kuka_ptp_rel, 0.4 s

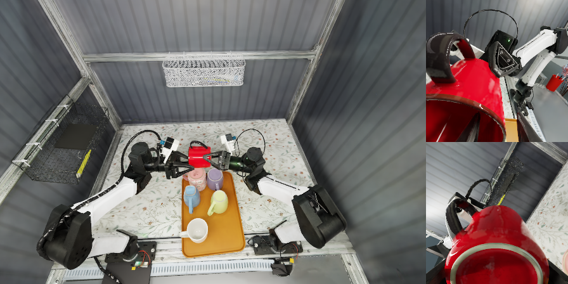R joints 25 79 35 52 -52 68, 269 -25 276, 20 98 9, 47 -2 -88, 84. L joints -22 75 42 31 70 -16, 239 37 285, -5 -100 -2, -95 4 30, 38. Camera -142 -37 874, 64 -2 -77, -4 -100 -1

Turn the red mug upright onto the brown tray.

R: GRIP(43.7)
L: PTP_REL {A1 -0.36, A2 0.09, A3 -0.09, A4 0.37, A5 -0.54, A6 -0.30}
L: GRIP(11.8)
